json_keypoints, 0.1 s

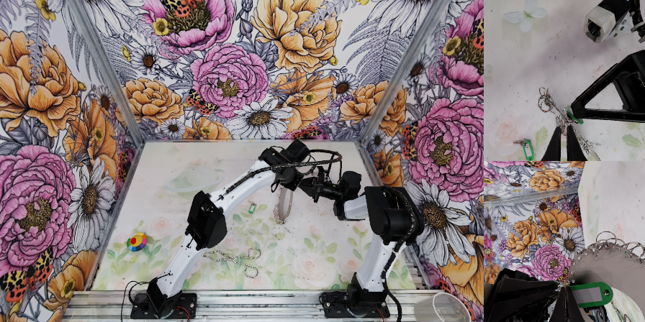R 382 -155 145, 34 94 -3, -15 2 -99, 1. L 376 -120 168, 38 -32 -87, -64 -77 0, 7. Camera -138 58 886, 65 0 -76, 0 -100 0
{"right": {"points": [341.8, -268.3, 149.1, 383.7, -155.6, 155.4, 380.5, -155.2, 134.3]}, "left": {"points": [329.7, -82.2, 271.6, 367.2, -130.4, 167.5, 384.4, -109.8, 167.6]}}

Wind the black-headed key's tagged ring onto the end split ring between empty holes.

{"right": {"points": [340.6, -268.3, 154.5, 382.3, -155.6, 161.1, 379.8, -155.2, 141.3]}, "left": {"points": [329.4, -81.5, 269.2, 366.3, -129.0, 164.6, 383.1, -108.9, 164.6]}}
